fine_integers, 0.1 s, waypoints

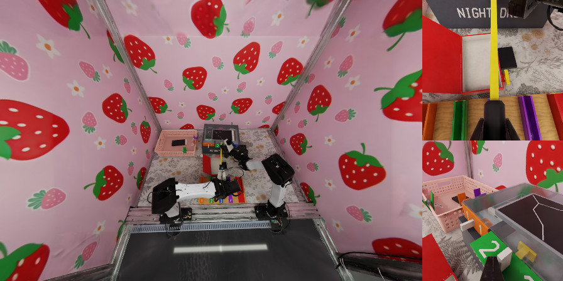R 428 -11 145, 67 73 -13, 73 -68 0, 0. L 190 13 125, 74 -7 -67, -9 -100 1, 20. Camera -119 87 893, 63 -2 -77, -3 -100 0
42823,-1081,14540,-18670,-8190,-16329,0,18976,1277,12486,28288,-1273,12584,1981

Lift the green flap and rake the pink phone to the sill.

42820,-1303,14192,-18917,-8133,-16186,0,22239,489,12514,28377,-1218,12705,0
